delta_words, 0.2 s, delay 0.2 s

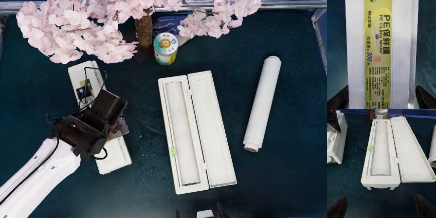R 87 650 -58, -13 48 87, 99 -1 16, 96. L -175 684 164, -14 93 35, 93 0 36, 96. Camera 769, 0 95 30, 100 0 0

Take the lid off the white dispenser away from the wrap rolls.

R tipaway 0 open 1 L left 2 down 10 near 3 tipnear 1 open 1
